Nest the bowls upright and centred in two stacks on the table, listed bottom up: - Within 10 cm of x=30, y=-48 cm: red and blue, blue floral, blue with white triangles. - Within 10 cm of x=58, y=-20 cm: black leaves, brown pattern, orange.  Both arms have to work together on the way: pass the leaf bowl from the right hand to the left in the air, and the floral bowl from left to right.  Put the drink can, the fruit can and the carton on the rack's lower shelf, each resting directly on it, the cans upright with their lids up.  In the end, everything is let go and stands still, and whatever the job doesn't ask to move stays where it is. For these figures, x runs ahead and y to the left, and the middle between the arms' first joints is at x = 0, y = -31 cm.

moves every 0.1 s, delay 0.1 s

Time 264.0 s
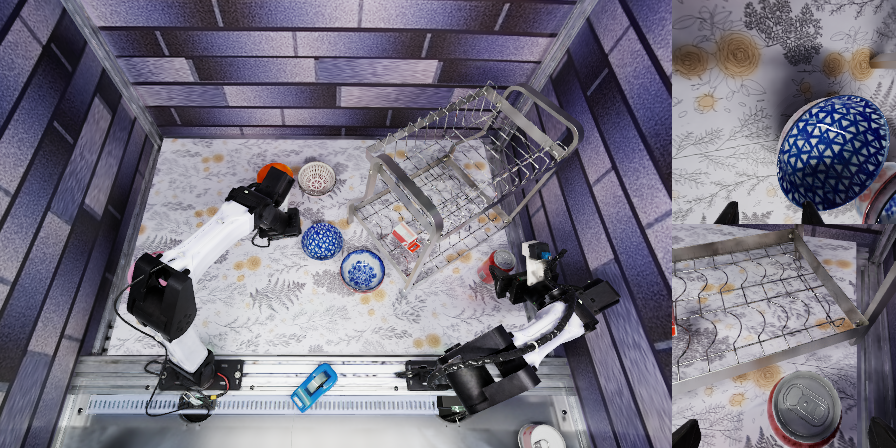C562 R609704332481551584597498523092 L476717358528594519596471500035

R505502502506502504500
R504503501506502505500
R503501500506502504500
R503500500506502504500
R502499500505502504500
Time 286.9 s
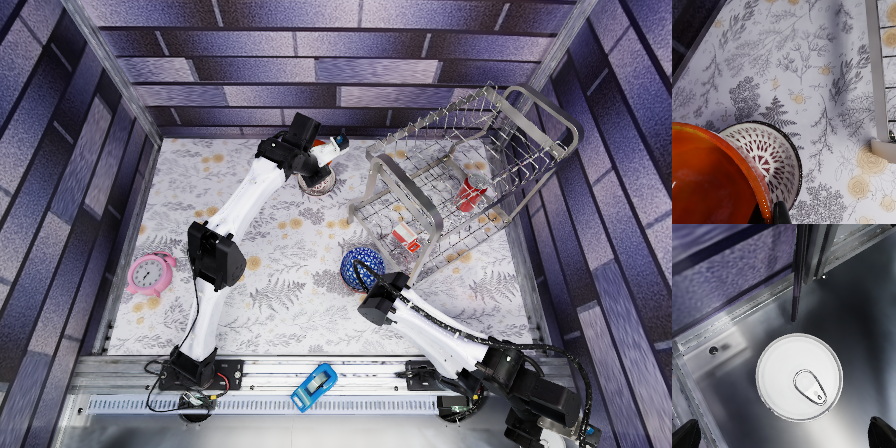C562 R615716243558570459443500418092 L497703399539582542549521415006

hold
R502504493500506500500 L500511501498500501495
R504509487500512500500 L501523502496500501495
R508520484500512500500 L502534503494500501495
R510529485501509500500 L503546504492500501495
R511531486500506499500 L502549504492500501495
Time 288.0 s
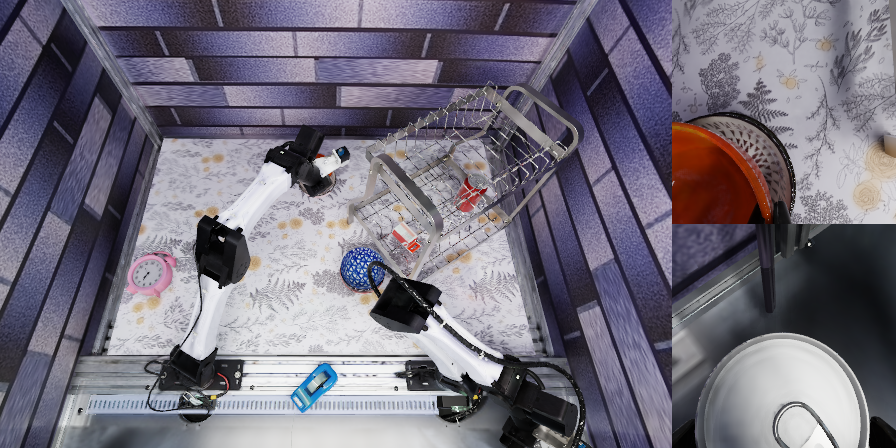C562 R618733236550573453433499426092 L497718399536586536548516414006

R511504494498499496500 L502517503
R508500496499499497500 L501515501
R505497498499499497500 L501514500
R504499500 L500515499497500499495
R502501502 L500514499497500499495
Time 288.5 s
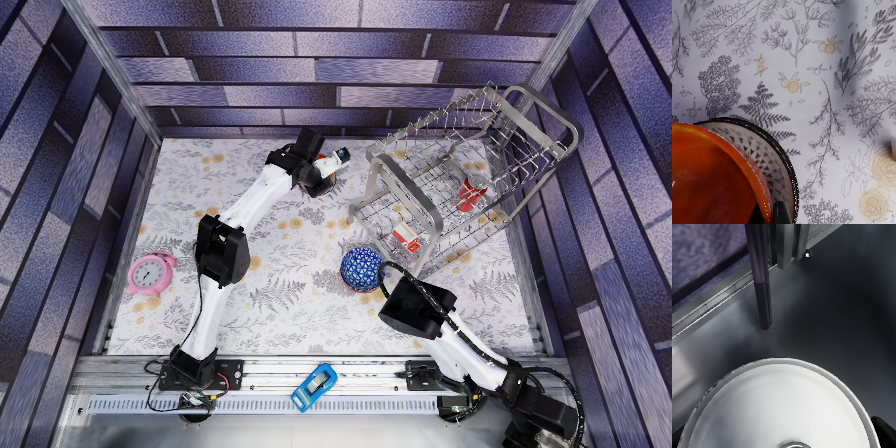C562 R621735234552570451432499427092 L498720400537585538548517414006

R502502502 L500514499497500499495
R500503503501498501466 L500513499
R500503502501499501466 L500511499
R500503502501499501482 L500508499498500499517
R499503501500499501486 L500505499499500499517
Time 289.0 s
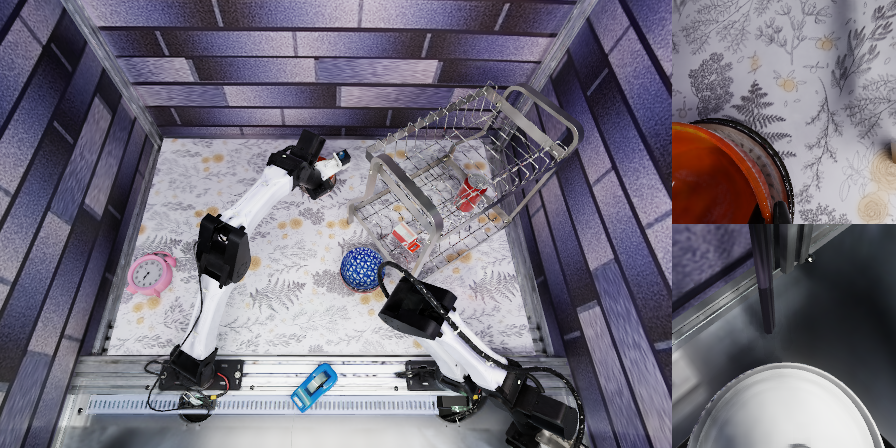C562 R621734234553569451433500426074 L498722399538585536548515414008

R499488501500499501486 L500502500500500500513
R499473501500500501486
R499467501
R504457506500495500490 L500485498
R511447509499490498490 L501470496
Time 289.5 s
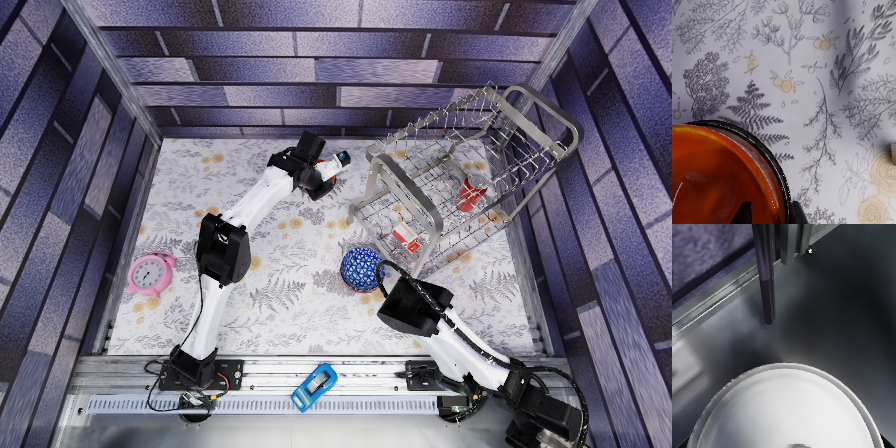C562 R620732235550573454433499426074 L499723399538585536548515413022

R517452517498483497490 L499457491500500500539
R521462525498477497490 L496452485500500500539
R516477521499481497490 L494469483498499502520
R515480523499480497490 L489468476
R517475525498478495490 L487458473
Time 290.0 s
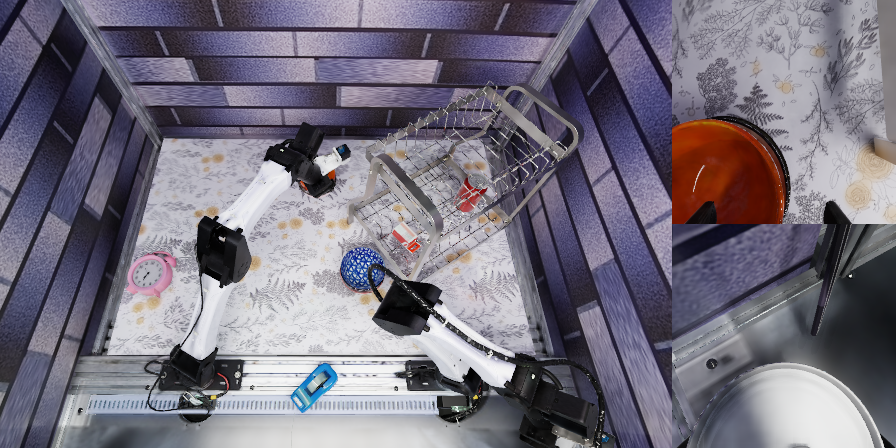C562 R623724242556575466449499414074 L498716398537586534548513414060

R520469530497474494490 L483452468
R521466533497472492490 L482450467503500499500
R519467534497471492490 L482455469503500499500
R516469536498471492490 L482461469
R513471538498470493490 L482467468
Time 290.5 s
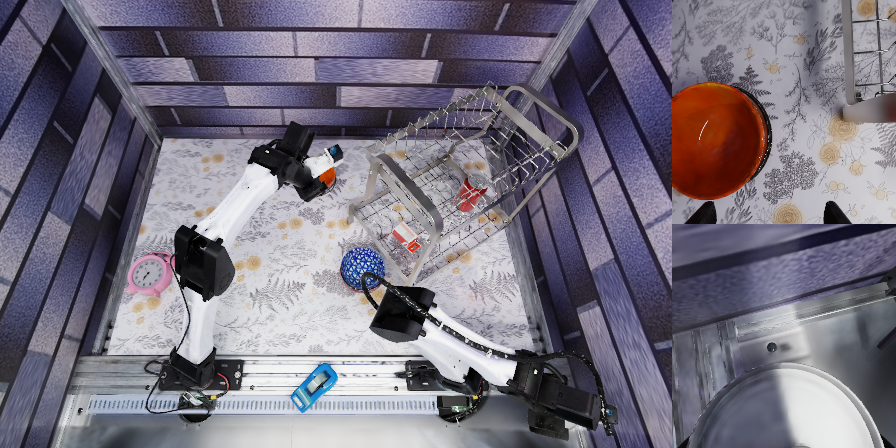C562 R627721254564576488480501402074 L492703387538586535549514414060

R511471540499470493490 L482468468
R508471541499470492490 L487473477
R506472541500470492490 L492479485
R502473542500470492490 L495486491
R500473542500470492490 L495490492
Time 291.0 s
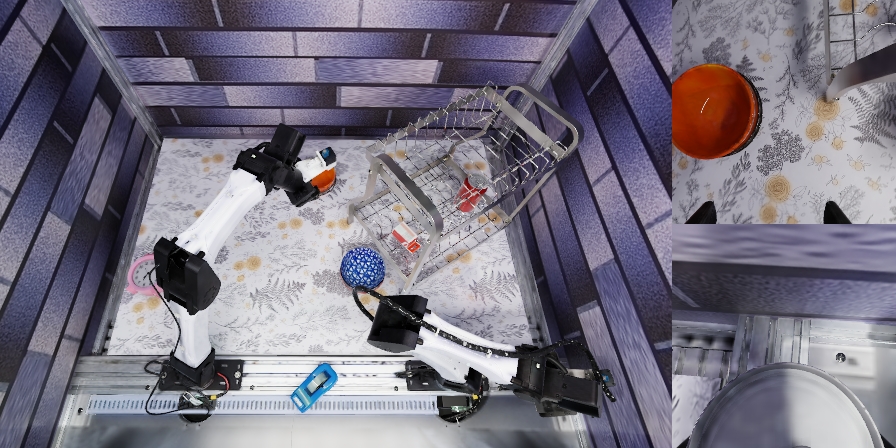C562 R628719267564576509512502401074 L488697381538585536549514414060

R497473543500470492490 L495490492
R494474543501470493490 L496490492
R491475542501470493490 L496489493
R489475542502470493490 L497490495
R486476541503470493490 L499493497
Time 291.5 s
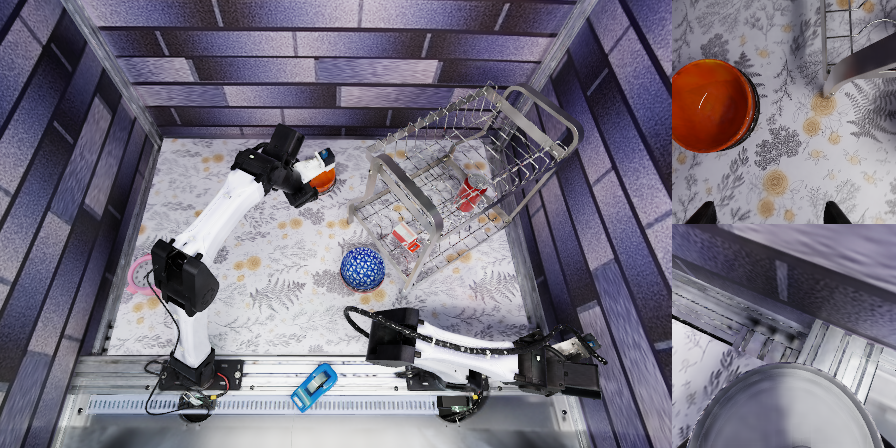C562 R624716283557575533549501413074 L487695379538586535549514414060

R484476541503470493490 L499499500
R481477540503470493490 L500503501
R479477540504470494490 L500503501
R477477538504471494490 L500503501
R475477536504471495490 L500503501
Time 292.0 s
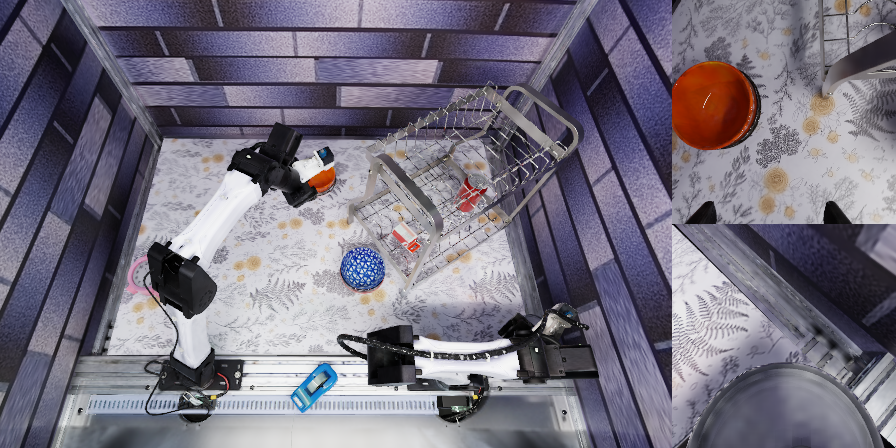C562 R617715296542574552577501436074 L487694378538585536549514414060

R473478534505471495490 L500503501
R472478533505471496490 L500502501
R471479531505471497490 L500502501
R470480530505471498490 L500502501
R469480528506471498490 L500502501
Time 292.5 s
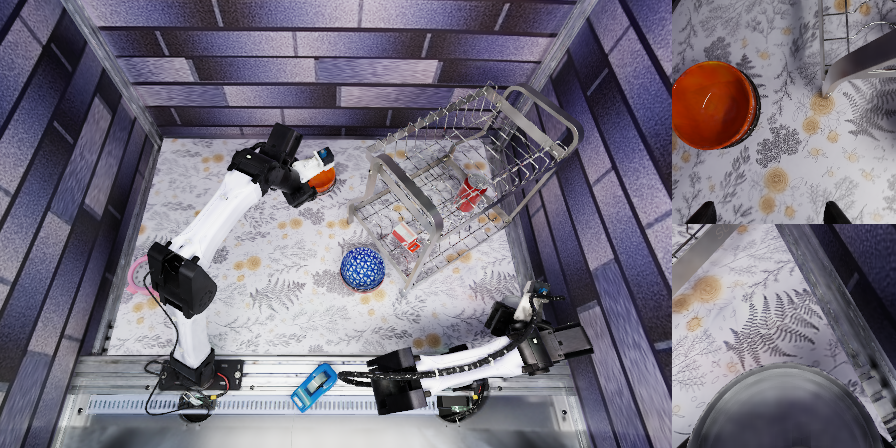C562 R607713306524574563593500464074 L487694378538585536548514414060

R467481526506471498490 L500502501
R466480524506471498490 L501502501
R465480522506471499490 L500502501
R468480526506475499490 L500502501
R473481527506481500490 L500502501
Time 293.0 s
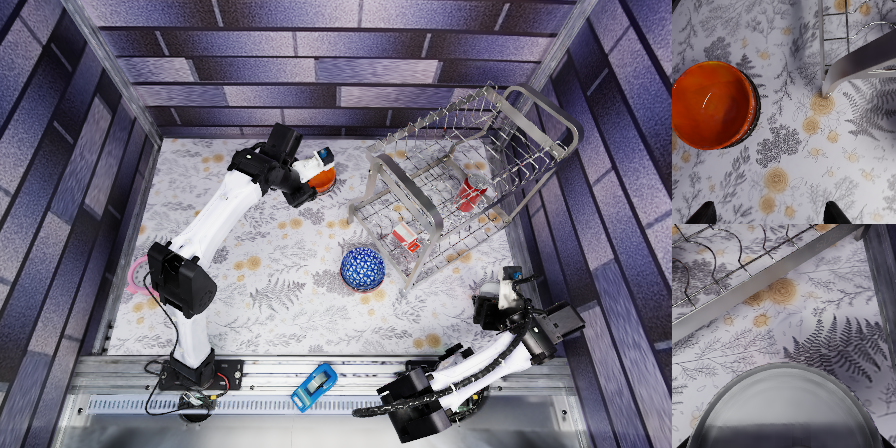C562 R596712314501574567600500499074 L487694378538585536548514414060

R479482527506486500490 L500502501
R490482525506494500490
R497483522505499499490
R501484520505501499490
R503484518505502499490
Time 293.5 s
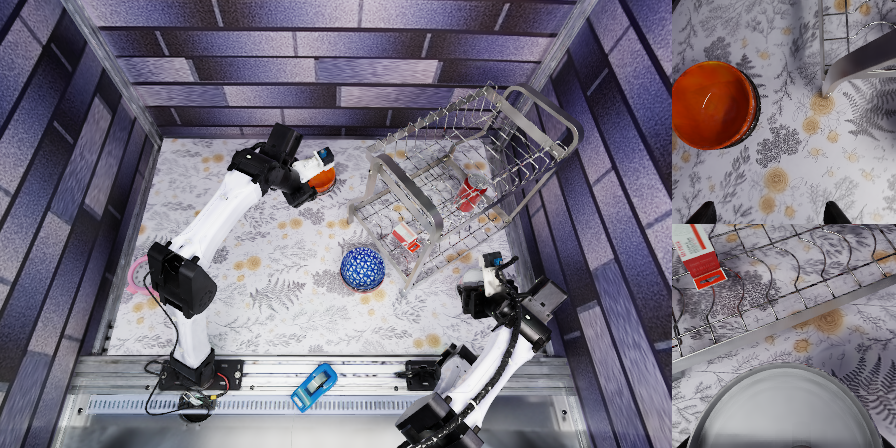C562 R588711322488573567599501517074 L487694378538585536548514414060

R503485517504502499490
R502486516504502499490
R501485516505502498490
R502484515505502498490
R502485512505502498490
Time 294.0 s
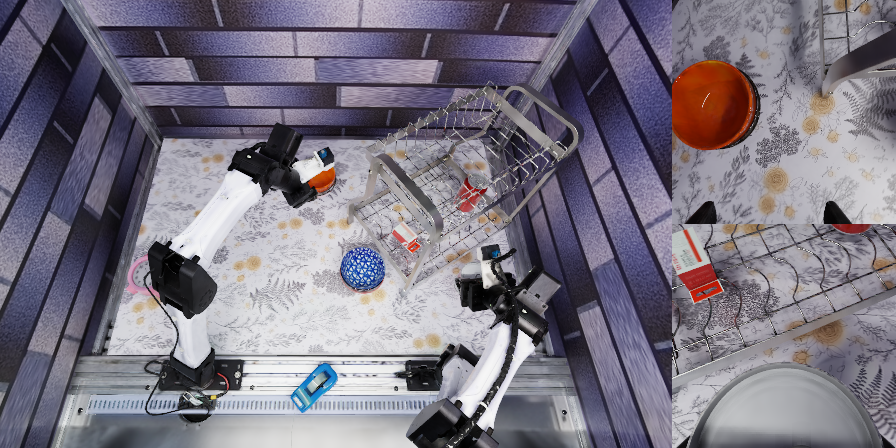C562 R588711325488573567599501516074 L487695378538585535548514414060

R503486509505501499490
R503486508505501499490
R502486507504500499490
R501486507504500499490
R501486506505500499490
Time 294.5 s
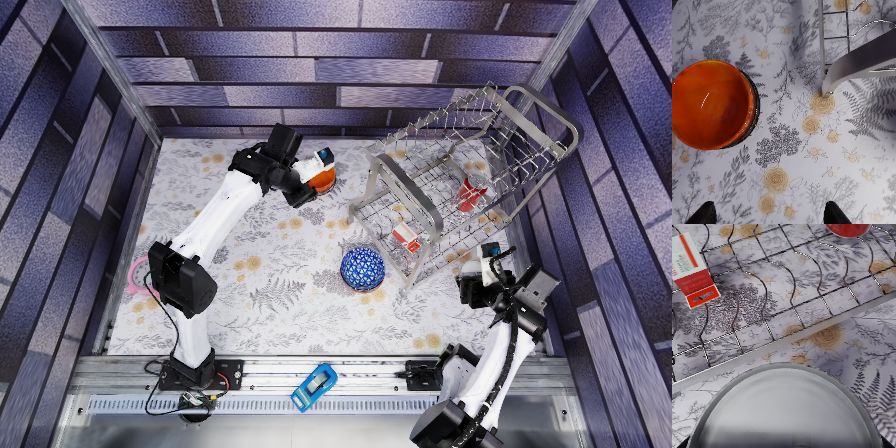C562 R588711326489573567599502515074 L487695378538585535548514414060

R501485506505500498490
R501487506504500499490
R500492504
R500496502
hold
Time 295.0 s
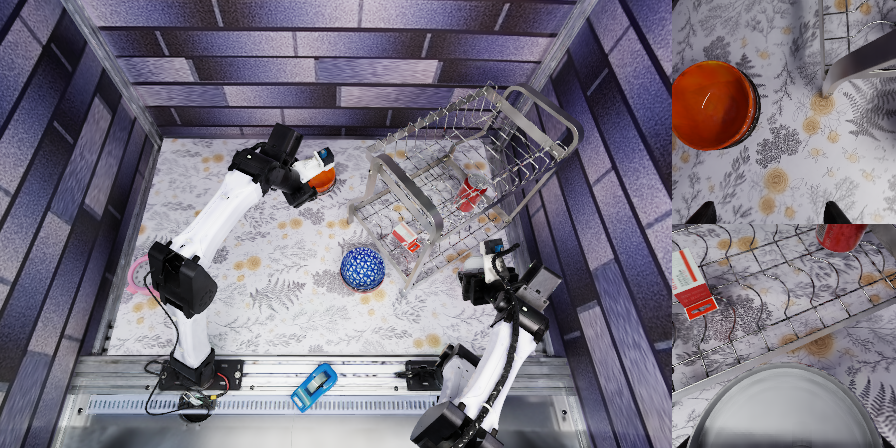C562 R589708328490571570599500514074 L487695379538585536548514414060

hold
hold
hold
hold
hold
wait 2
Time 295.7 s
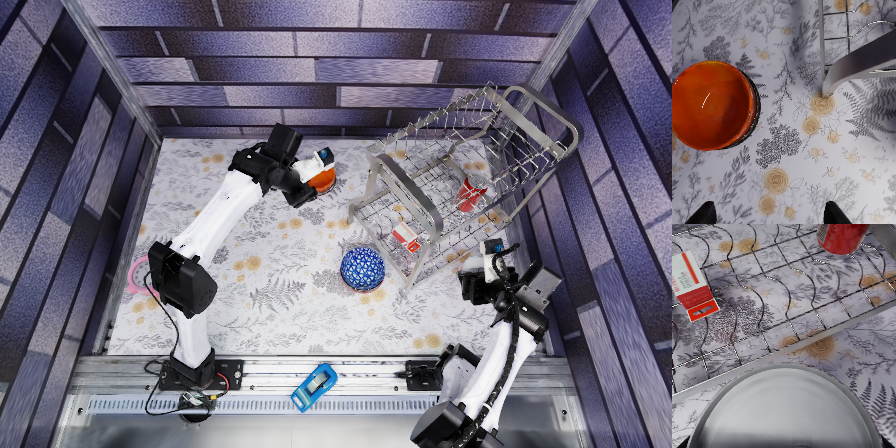C562 R589708328490571570599500515074 L487695379538585536548514414060

hold
R498501510
R496502520
R496502529
R501502533500504498490
R505500535501506497490
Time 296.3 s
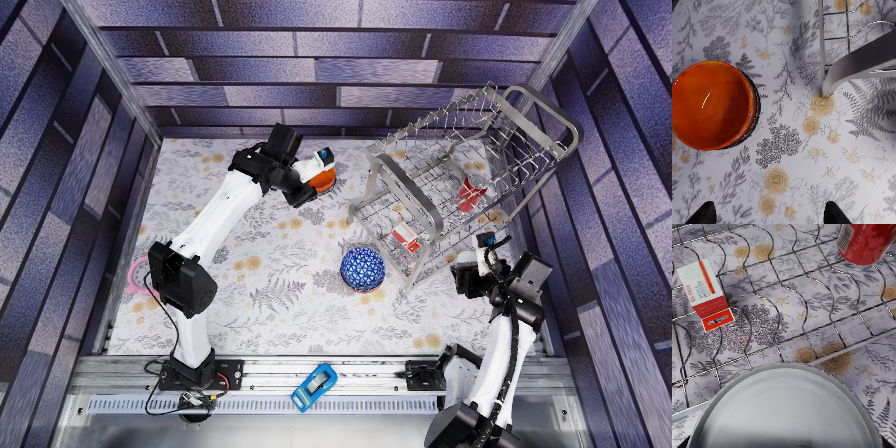C562 R584709333484571568598503520074 L487695379538585536548514414060

R507497536502507496490
R508494537504507495490
R508494538504507495490
R507495538504507495490
R506496538504506496490
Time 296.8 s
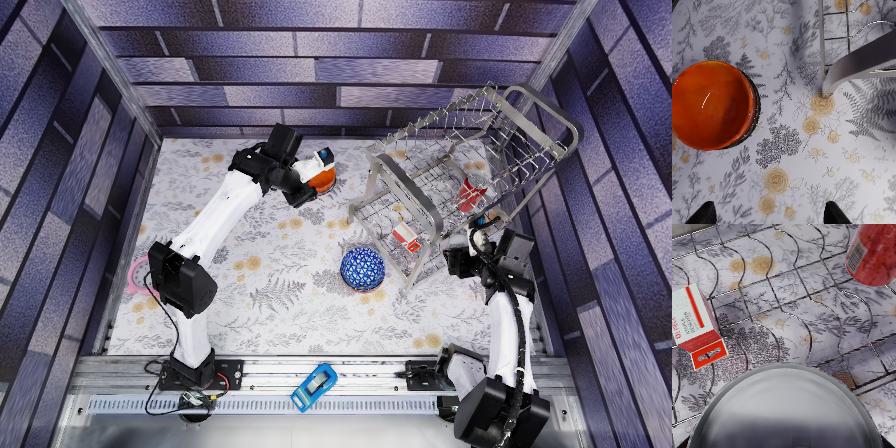C562 R582712345484573566598505519074 L487695379538585536548514414060

R506499538504506496490
R507502537504506496490
R506507535504506495490
R506510533505505495490
R507511530505505495490
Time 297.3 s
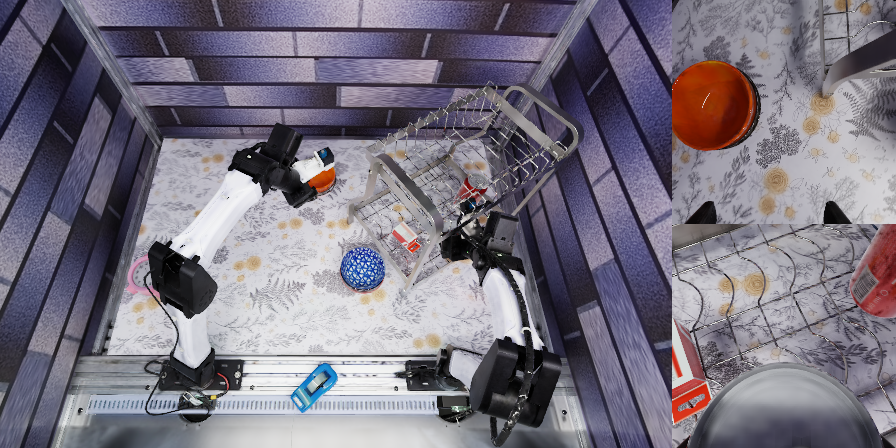C562 R581716357485574566598505518074 L487695379538585536548514414060

R508512528505505496490
R508513521505505496490
R507513514505504496490
R507513508504504496490
R506515504503504496490
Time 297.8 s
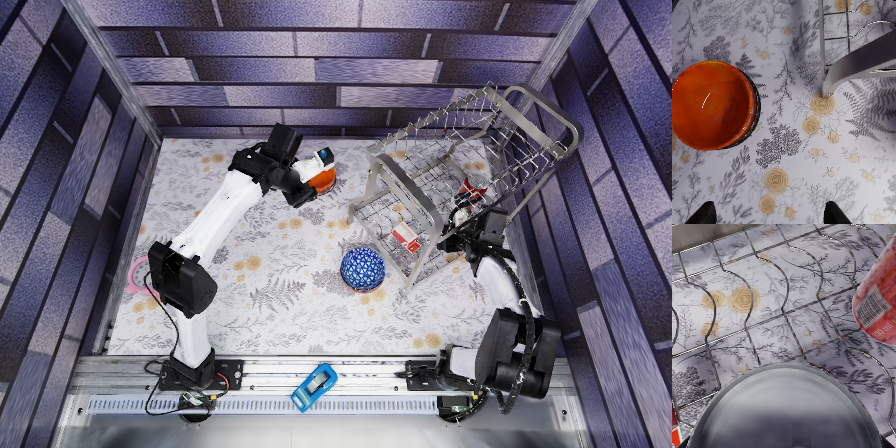C562 R581721364486572568599504517074 L487695379538585536548514414060

R506513501501503496490
R505510501501503496490
R505506501501503496490
R505507500501503497490
R505508499500503497520
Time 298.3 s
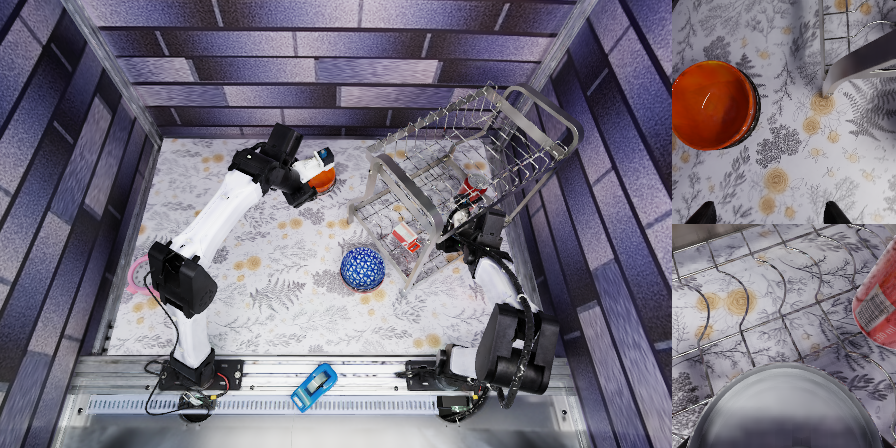C562 R581723366486571569599503517074 L487695379538585536548514414060

R505508498500503497520
R504508497499503497515
R503511494496503498500
R503504483496502499500
R504493475496501500500
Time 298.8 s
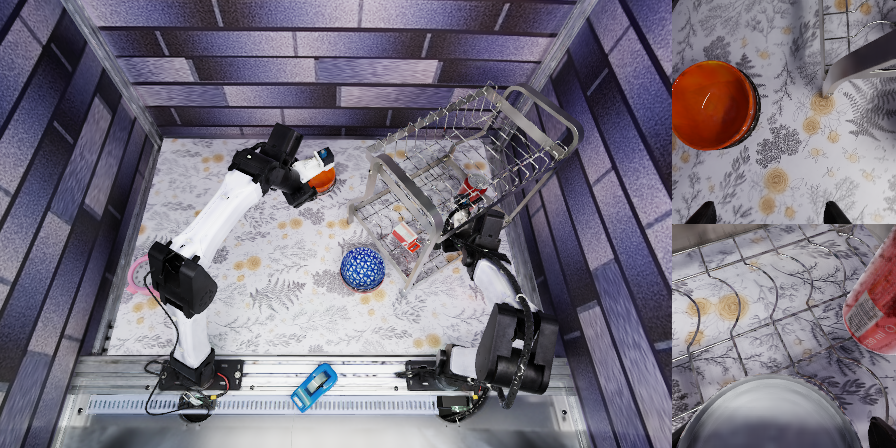C562 R582723366490569572599499515092 L487695379538585536548514414060

R505486465497501501500
R505479462
R505484459497499501500
R502491456495497502500
R500496454494496502500
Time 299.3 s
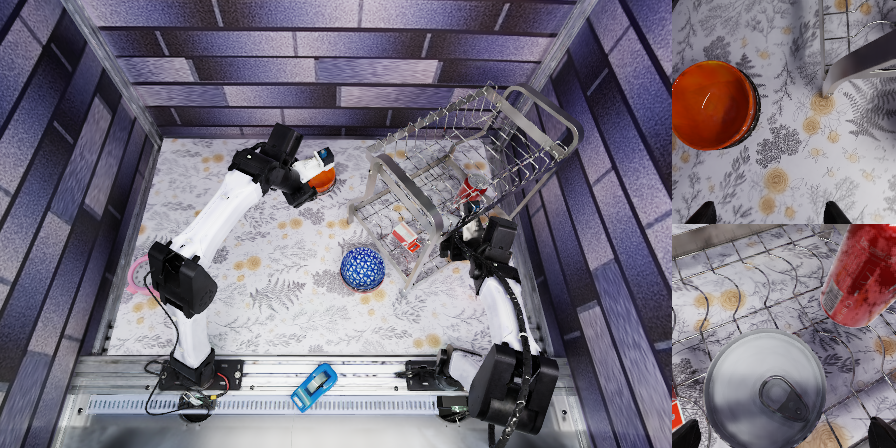C562 R585715356494567574599497511092 L487695379538585536548514414060

R498497453494496502500
R497496454494496502500
R497496454494496503500
R495501466494495503500
R493501468494495504467
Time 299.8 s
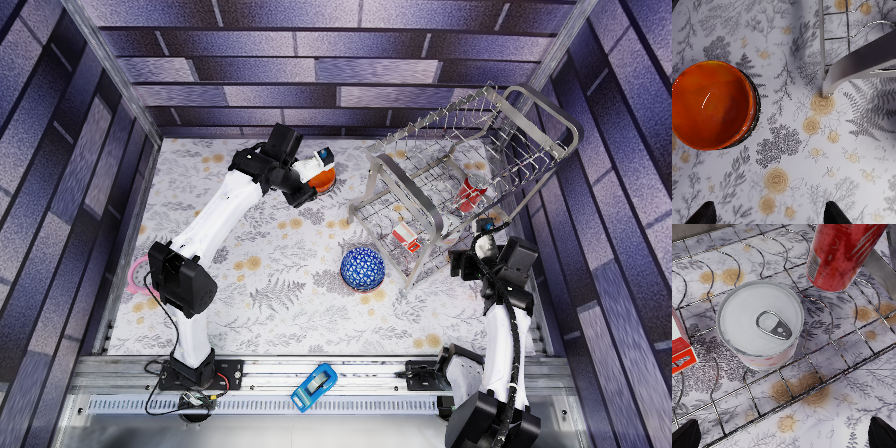C562 R588709342495568573599496510092 L487695379538585536548514414060

R492499471495495504467
R495494471497496503483
R493492479499495502500
R492491483499495502500
R493490485499495502500
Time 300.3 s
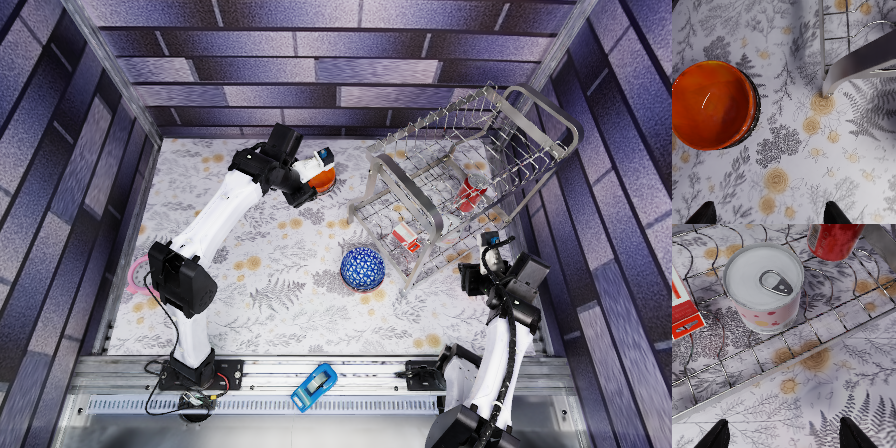C562 R589710333494571570599498511061 L487695379538585536548514414060

R495488486500496502500
R495488487501496502500
R493489488501496502500
R493489488501496502500
R493488488501496502500
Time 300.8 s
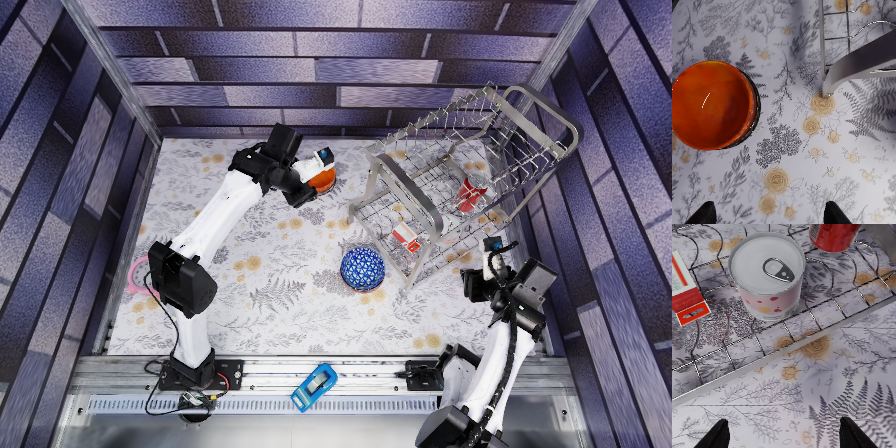C562 R589709329493572569599499511061 L487695379538585536548514414060

R494488490501497502500
R493490493501496502500
R492491495501496502500
R493492497501497502500
R493491497502497502500
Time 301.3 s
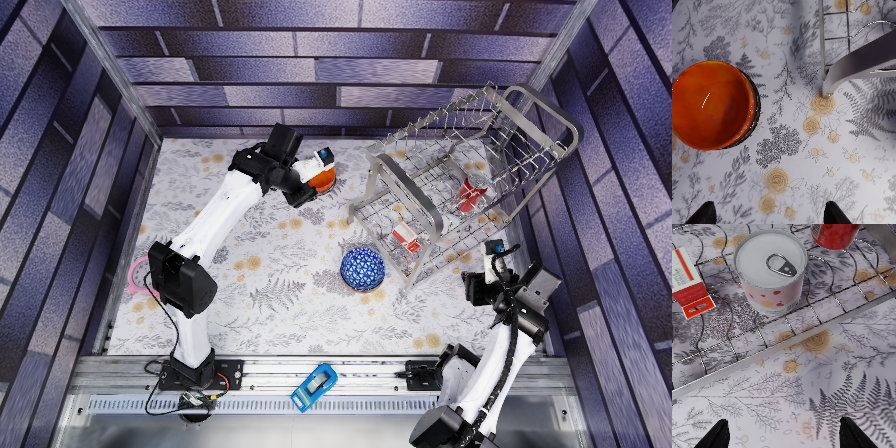C562 R589707327492572569599499512061 L487695379538585536548514414060

R494491498502498502500
R495493498
R496496498
R498499499
hold
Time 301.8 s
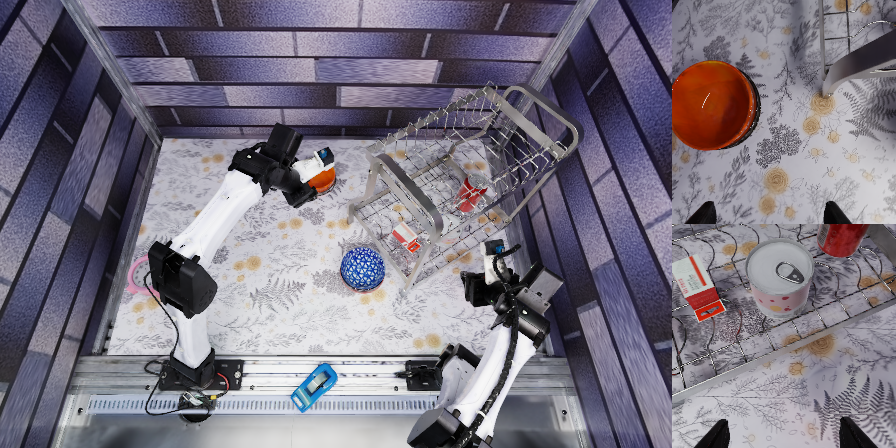C562 R587705326490570571599500514061 L487695379538585536548514414060

hold
hold
hold
hold
hold
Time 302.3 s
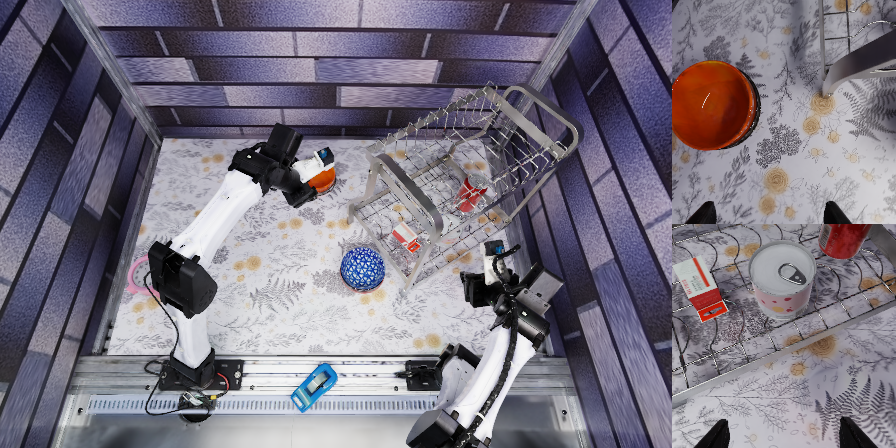C562 R587705326490570571599500514060 L487695379538585536548514414060

hold
hold
hold
hold
hold
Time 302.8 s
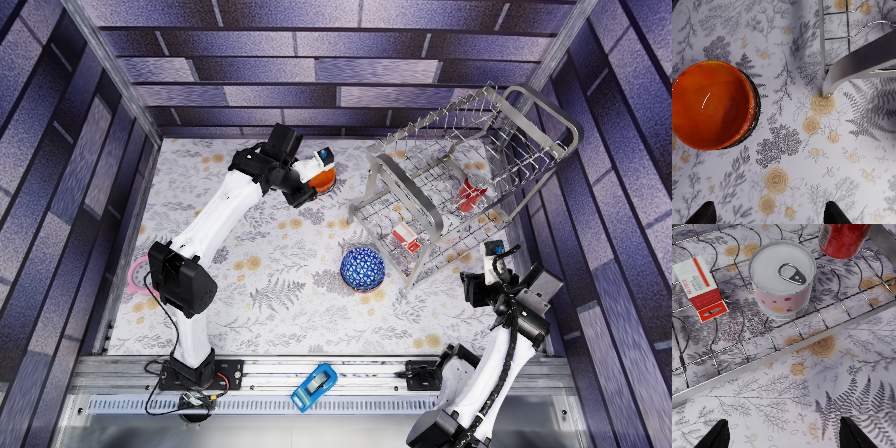C562 R587705326490570571599500514060 L487695379538585536548514414060

hold
hold
hold
hold
hold
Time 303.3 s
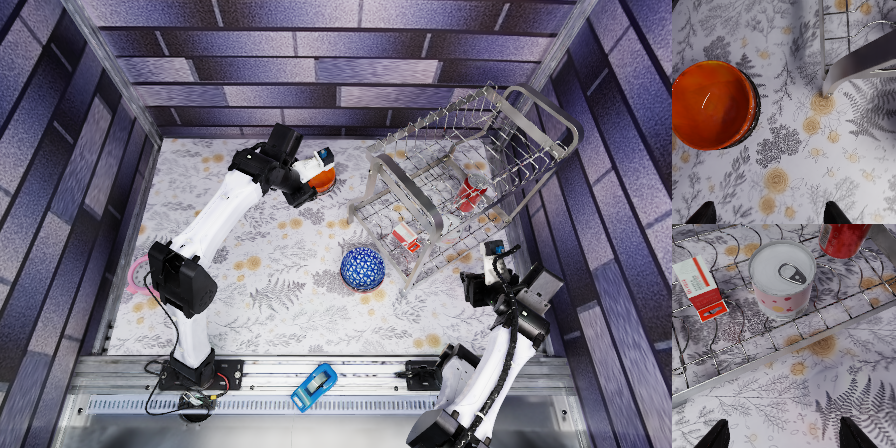C562 R587705326490570571599500514060 L487695379538585536548514414060

done
